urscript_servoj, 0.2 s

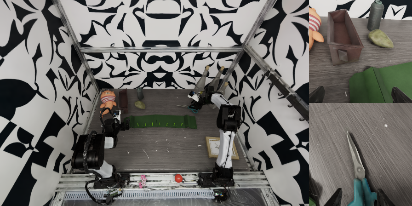R joints -5 137 111 -44 -36 -58, 537 -255 52, 31 55 -77, 87 -50 -1, 47. L joints 5 90 21 46 12 0, 381 288 84, 89 -17 -42, -15 -98 9, 90. Camera -122 73 905, 62 -2 -78, -1 -100 1
servoj([-0.0817, 2.3988, 1.9337, -0.7747, -0.6301, -1.0166]) # right
rq_move(122) # right
servoj([0.0832, 1.5675, 0.3640, 0.7987, 0.2102, 0.0043]) # left
rq_move(0) # left

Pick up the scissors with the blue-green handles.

servoj([-0.0677, 2.4498, 1.9837, -0.7758, -0.6270, -1.0096]) # right
rq_move(126) # right
